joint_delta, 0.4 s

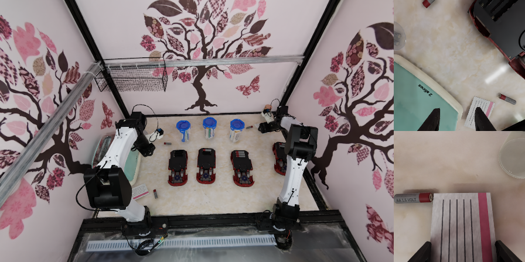R joints -15 135 104 -29 -18 -25, 557 -407 40, 54 16 -83, 25 -97 -3, 66. L joints 1 90 80 -71 1 46, 310 304 181, 18 0 -98, -70 -70 -13, 39. Camera -150 49 860, 65 0 -76, -3 -100 -3

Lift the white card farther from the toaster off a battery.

R452476391647446459489 L500500500500500500499
